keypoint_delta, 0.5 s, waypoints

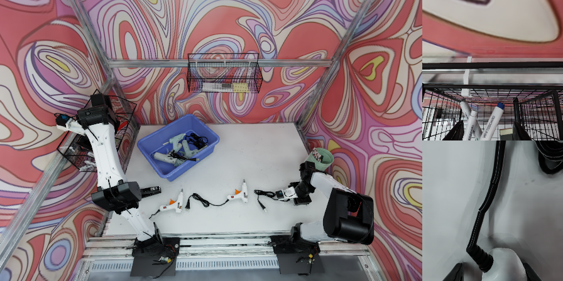R 420 871 325, 0 100 0, -8 0 100, 51. L -481 516 404, -79 61 -1, 0 2 100, 47. Camera 886, 0 77 63, 100 0 0

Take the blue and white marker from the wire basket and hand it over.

R496400505482503505494497515 L500529500510512495510512505
